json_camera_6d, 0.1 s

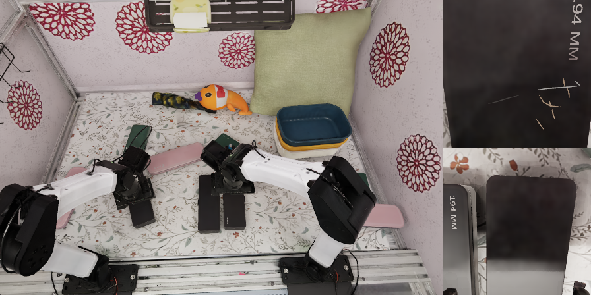R 31 130 850, -2 38 92, 100 -5 4, 78. L -275 167 884, -6 40 91, 93 -30 20, 69. Camera 838, 0 -57 -82
{"right": {"position": [0.031, 0.130, 0.850], "rotation": [-0.062, -0.924, 0.378, 0.998, -0.051, 0.040], "gripper": 0.078}, "left": {"position": [-0.275, 0.167, 0.884], "rotation": [-0.356, -0.864, 0.357, 0.932, -0.304, 0.196], "gripper": 0.069}}

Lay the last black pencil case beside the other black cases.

{"right": {"position": [0.031, 0.078, 0.859], "rotation": [-0.354, -0.879, 0.320, 0.926, -0.282, 0.251], "gripper": 0.093}, "left": {"position": [-0.278, 0.162, 0.882], "rotation": [-0.360, -0.862, 0.358, 0.930, -0.302, 0.209], "gripper": 0.029}}
